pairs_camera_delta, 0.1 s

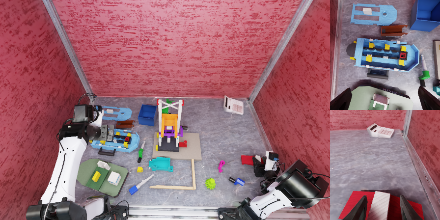R 498 260 885, 1 -51 86, 100 1 0, 48. L -293 105 784, 0 14 99, 100 1 0, 97. Camera 898, 1 -65 -76

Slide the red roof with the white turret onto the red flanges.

R: position x=-4 y=+5 z=+3 rotation rx=-0.8 ry=+0.1 rz=+0.7 grip=+1 | L: position x=+0 y=+0 z=+0 rotation rx=-0.1 ry=+0.1 rz=+0.0
